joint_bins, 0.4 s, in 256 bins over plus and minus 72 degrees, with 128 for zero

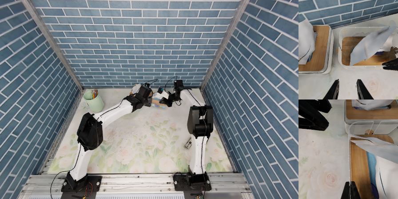R joints 4 128 108 -48 -42 -61, 498 -161 105, 23 68 -70, 95 -30 1, 2. L joints -40 128 112 -27 -15 -16, 491 -56 147, 71 -25 -66, -32 -95 2, 30. Camera -56 -59 797, 64 -1 -77, -1 -100 1

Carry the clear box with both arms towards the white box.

124 146 160 121 131 136 0 125 118 116 129 125 126 84
